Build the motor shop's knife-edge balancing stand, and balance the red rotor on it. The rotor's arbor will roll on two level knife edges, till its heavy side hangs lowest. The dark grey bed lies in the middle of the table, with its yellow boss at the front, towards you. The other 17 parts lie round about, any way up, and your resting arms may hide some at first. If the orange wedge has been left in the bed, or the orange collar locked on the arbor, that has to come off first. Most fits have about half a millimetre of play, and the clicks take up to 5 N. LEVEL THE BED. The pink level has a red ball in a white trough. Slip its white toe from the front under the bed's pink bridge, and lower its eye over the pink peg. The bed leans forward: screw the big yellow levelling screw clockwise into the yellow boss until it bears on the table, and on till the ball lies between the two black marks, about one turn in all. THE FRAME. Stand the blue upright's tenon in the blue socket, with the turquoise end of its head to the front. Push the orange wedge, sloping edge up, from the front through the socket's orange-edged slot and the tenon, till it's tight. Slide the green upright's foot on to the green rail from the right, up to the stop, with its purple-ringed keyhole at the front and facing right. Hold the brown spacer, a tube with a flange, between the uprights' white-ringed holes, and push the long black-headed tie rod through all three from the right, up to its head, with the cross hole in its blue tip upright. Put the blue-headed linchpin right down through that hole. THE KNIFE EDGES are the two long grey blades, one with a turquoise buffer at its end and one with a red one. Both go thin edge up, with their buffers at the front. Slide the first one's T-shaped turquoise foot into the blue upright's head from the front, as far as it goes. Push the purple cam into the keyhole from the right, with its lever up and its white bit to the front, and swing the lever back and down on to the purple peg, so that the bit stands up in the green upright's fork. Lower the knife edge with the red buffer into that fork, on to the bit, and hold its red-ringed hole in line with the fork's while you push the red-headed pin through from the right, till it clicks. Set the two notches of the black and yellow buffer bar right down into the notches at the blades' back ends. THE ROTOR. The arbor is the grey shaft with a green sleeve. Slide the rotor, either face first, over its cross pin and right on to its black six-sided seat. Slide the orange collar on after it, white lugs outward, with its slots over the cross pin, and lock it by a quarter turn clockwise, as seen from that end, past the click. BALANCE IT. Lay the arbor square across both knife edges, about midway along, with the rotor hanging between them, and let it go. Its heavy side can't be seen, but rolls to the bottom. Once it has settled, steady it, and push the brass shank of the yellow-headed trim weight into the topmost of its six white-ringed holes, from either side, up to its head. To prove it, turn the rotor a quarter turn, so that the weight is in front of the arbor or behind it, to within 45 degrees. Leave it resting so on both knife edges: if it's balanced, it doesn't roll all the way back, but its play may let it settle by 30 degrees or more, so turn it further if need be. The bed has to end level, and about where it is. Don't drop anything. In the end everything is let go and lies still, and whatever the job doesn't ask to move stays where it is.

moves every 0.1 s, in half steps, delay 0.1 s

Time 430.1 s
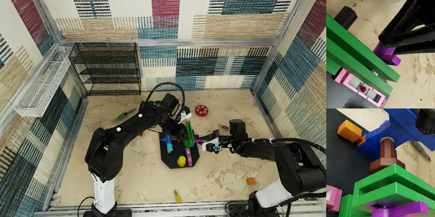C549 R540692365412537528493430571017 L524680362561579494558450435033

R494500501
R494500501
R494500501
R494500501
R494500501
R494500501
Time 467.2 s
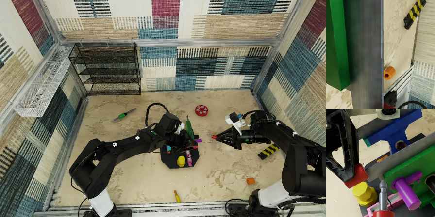C549 R558675358406532514527537589014 L534681352584554505554416507023

hold
R499494512504496498490
R498488526506492495490
R494478560518482488490
R492476586527474483490
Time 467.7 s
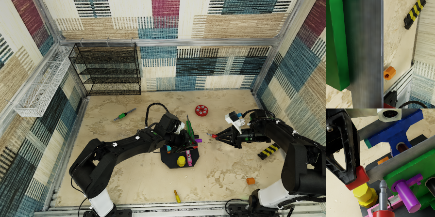C549 R557673360406533513525536590014 L534681352584554505554416506023

R486496598535466479490
R483518596536462477490
R477558590536458477490
R474586587536458477490
R475596568528464481490
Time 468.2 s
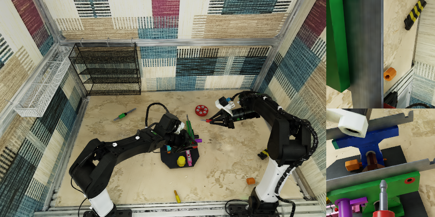C549 R553674381409542501507512599014 L534681352584554506554416506023

R477590555523470485490
R487562532516480492490
R490538520512488494490
R491522509507494497490
R490516507
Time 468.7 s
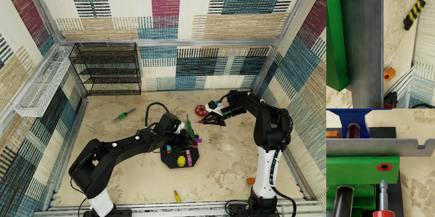C549 R549686388413548492492502600014 L534681352584554506554416506023

R489516505
R490516503
R494516501
R496512502
R498510503
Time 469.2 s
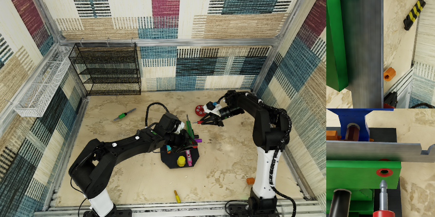C549 R547687388413549492491499600014 L534681352584554506554416506023

R499508502
R499508502
R500508500
R500506500
R500506500
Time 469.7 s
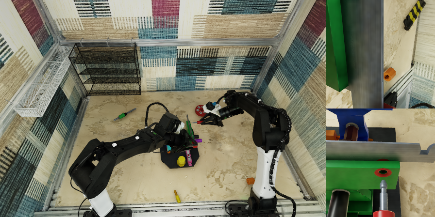C549 R547688389413549492491499600014 L534681352584554506554416506023

R500504500
hold
R500504500
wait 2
R497504500497500500490
R493506500496500499490
R488506499
R486506499
R490506500
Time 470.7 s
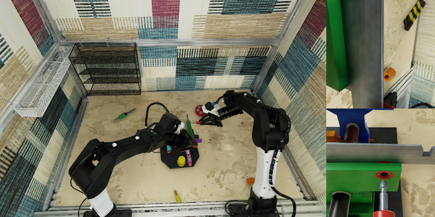C549 R545688388413549492491500600014 L534681352584554506554416506023

R497504500
R500504503
hold
hold
hold
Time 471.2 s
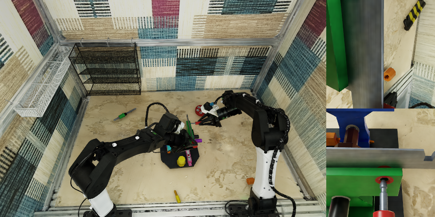C549 R544688388413549491491501600014 L534681352584554506554416506023

hold
R497502500
R496502499
R493502500 L499502502
R491500499 L499502502
R491498499
R493498500
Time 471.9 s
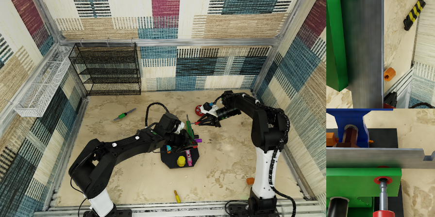C549 R544689388413549492491502600014 L534681352584554506554416506023

R493498500
R494498498
R494498498
R494498498
R494496498
R494498498
R496498499
R496498499
R496498499
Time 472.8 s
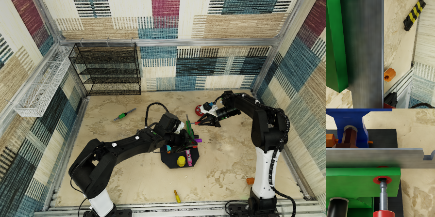C549 R544689389413549492492502600014 L534681352584554506554416506023

R496498499
R497498498
R497498498
R497498498
hold
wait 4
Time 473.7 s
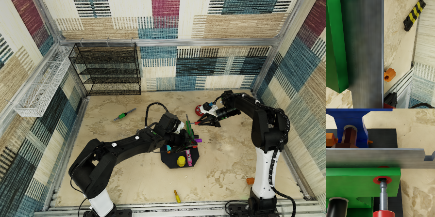C549 R544689389413549492491501600014 L534681352584554506554416506023

hold
R498498499 L500504497
R498496499 L501504496
R498496499 L501504496
R500494497 L501506496
R500494497 L500506497
R500494497 L500504497
R500494497 L500504497
R500494497 L500504497
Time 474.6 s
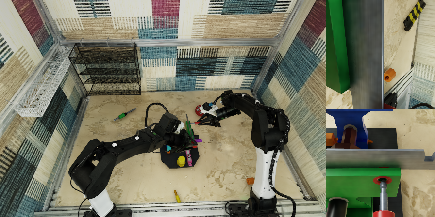C549 R543689389414550492491501600014 L534681352584554506554416506023

R500494497 L500504497
R506498499
R513498499496504502490
R514498501494504501490
R513498499494504501490
R511498498
R508498499
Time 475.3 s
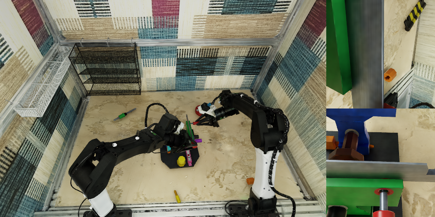C549 R541688388414550491489499599014 L534682352584554506554416506023

R507498497
R506498499
hold
hold
hold
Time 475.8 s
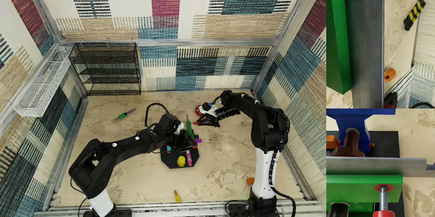C549 R543688388413549491490501600014 L534682352584554506554416506023

hold
R494500498500500500507
R491500499
R484500498
R480500500
R474500501
R470500501507500500500
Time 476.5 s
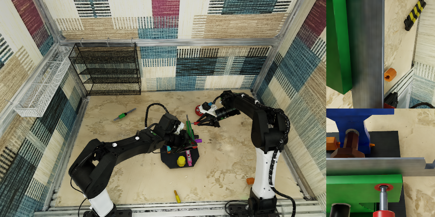C549 R542689388413549491492504600015 L534682352584554506554416506023

R470500501508498499500
R469500502508498499500
R467500501508496499500
R467500501510496500500
R464500501511496498500
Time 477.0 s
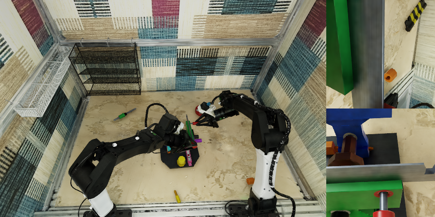C549 R541689388413549492494505600015 L534682352584554507554416506023

R462500502511494498500
R463500503513494499500
R463500503513492499500
R463500503514492501500
R466500503514492501500
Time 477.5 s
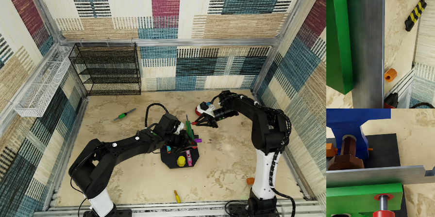C549 R540689388413549493495506600015 L534682352584554506554416506023

R474500501513494499500
R476500502513494499500
R476500502510494500500
R479500502507494500500
R482500502504496501500
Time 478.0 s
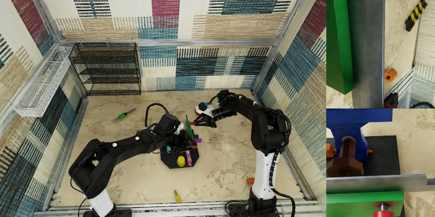C549 R538688388414550493494503600015 L534682352584555506554416507023

R484500501504496501500
R488500503
R493500503
R493500503
R493500503
R494500501
R494500501
R494500501
R494500501
R494500501
R494500501
R494500501
R497500500500500500522
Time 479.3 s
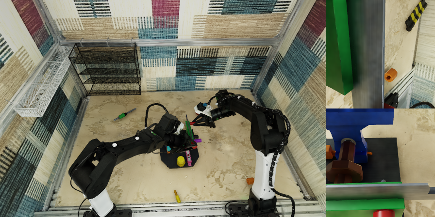C549 R537688388414550493493502600015 L534682352584555506554416507023

R499500502500500500522
R505500504500502500513
R522502514500508500500
R524502515500508500500
R524500515500508500500
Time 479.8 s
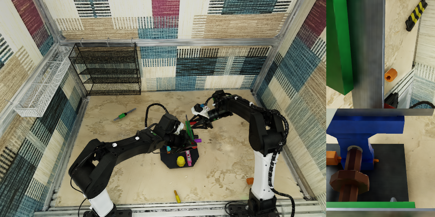C549 R533688386414550490490502599036 L534682352584555506554416507023

R524500515500506500500
R522500514
R519500511
R515500511
R506500505
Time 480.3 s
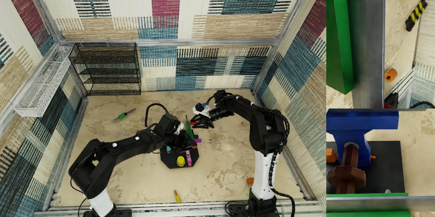C549 R535688387414550492492502600036 L534682352584555506554416507023

hold
hold
hold
L500500500
L500502500503500500500
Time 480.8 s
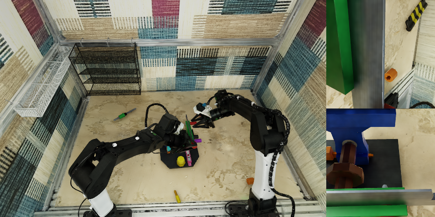C549 R536688387414550492492502600036 L534682352584555506554416507023

L500504500
hold
hold
hold
hold
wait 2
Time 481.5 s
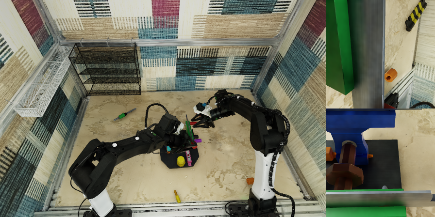C549 R536688387414550492492501600036 L534682352584554507554416506023

hold
hold
hold
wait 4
L500500500502500501522
L500500500502500501522
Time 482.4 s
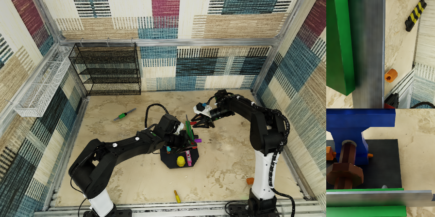C549 R536688387414550492492502600036 L534682352584554507554416505027

L498502499500500500514
hold
L500504497
L500504497
hold
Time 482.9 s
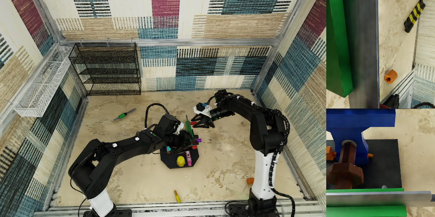C549 R536688387414550492492502600036 L534682352584554508553416504044

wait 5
R508498503 L495500496
R515496503500502500500 L491498499
R523492502 L485494497
R530490502 L478488496496500502500
R537486500 L472488495
R540488496500498503500 L469488495
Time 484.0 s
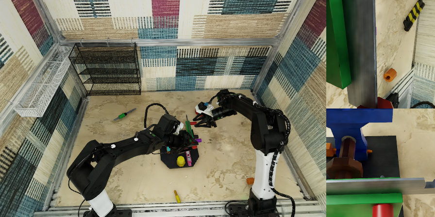C549 R539688388414551493493502600036 L533681352584554508554416504044

R547498492500498507500 L468490497
R553506489500498510500 L469492495
R565524485498502516500 L475496494
R574538482499504522500 L479498495
R552534479497502518500 L484502496
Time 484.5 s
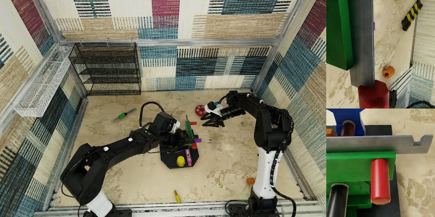C549 R550688389412547495495500600036 L529678352584554508554416505044

R525522479496500512500 L486502495
R500502483499496509500 L491502496
R488494482498496506500 L491502496
R490496483496496505500 L491502499
R491496486495498504500 L491502499
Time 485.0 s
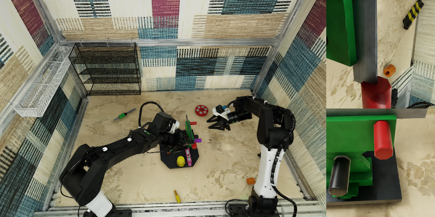C549 R557692388410543497497499600036 L528678351584554508554416505044

R492498487 L492502497
R495500489 L497500498
R497498493
hold
hold
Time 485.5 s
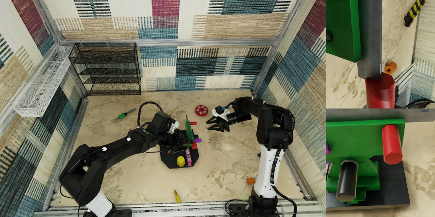C549 R556692387409541495496502600036 L527678351584554506554416505044

hold
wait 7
R515514493504502508464 L499498502
R527530487507504515464
R520542482508504520485 L499498502
R512546487509504521500 L499498502
